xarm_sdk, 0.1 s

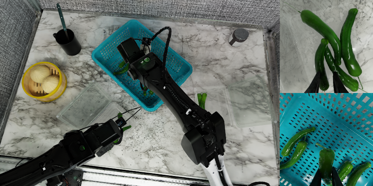R 457 22 67, 43 1 -90, -5 -100 -3, 16. L 174 144 28, 26 -4 -97, -71 -69 -16, 23. Camera 148 -3 756, 28 3 -96, 11 -99 0
right.set_servo_cartesian([457.4, 21.6, 67.0, -178.2, -25.3, -3.6])
right.set_gripper_position(149)
left.set_servo_cartesian([174.2, 143.6, 28.2, -170.7, -11.9, -47.9])
left.set_gripper_position(212)

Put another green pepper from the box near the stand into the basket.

right.set_servo_cartesian([465.6, 17.9, 30.9, -180.8, -24.6, -5.0])
right.set_gripper_position(134)
left.set_servo_cartesian([177.4, 145.7, 19.0, -171.0, -8.5, -47.4])
left.set_gripper_position(203)
